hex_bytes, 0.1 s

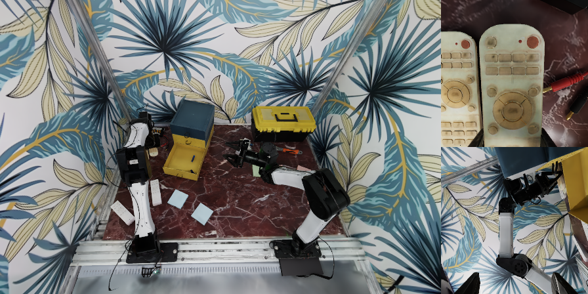R 63 669 484, -95 0 31, -9 95 -30, 66. L -337 854 618, -6 98 18, 95 0 32, 44. Camera 901, 4 80 60, 100 -5 0

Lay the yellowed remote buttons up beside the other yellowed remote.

8017FC8028008008004AD7F27F98668017F07F4985
